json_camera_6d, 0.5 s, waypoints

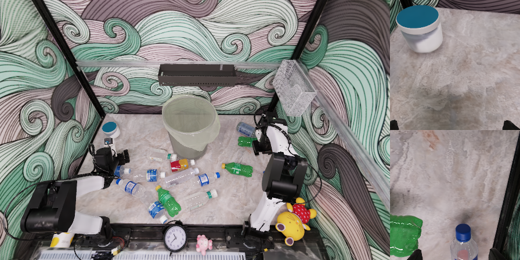R 341 120 882, 16 59 79, 98 -15 -10, 59. L -412 118 926, -17 -35 92, 98 -12 14, 94. Camera 879, 0 -64 -76
{"right": {"position": [0.341, 0.120, 0.882], "rotation": [-0.060, -0.797, 0.601, 0.985, -0.146, -0.096], "gripper": 0.059}, "left": {"position": [-0.412, 0.118, 0.926], "rotation": [-0.059, -0.929, -0.365, 0.983, -0.117, 0.138], "gripper": 0.094}}

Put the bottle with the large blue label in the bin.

{"right": {"position": [0.352, 0.142, 0.858], "rotation": [-0.074, -0.618, 0.782, 0.983, -0.179, -0.049], "gripper": 0.057}, "left": {"position": [-0.412, 0.118, 0.926], "rotation": [-0.059, -0.929, -0.365, 0.983, -0.117, 0.138], "gripper": 0.094}}
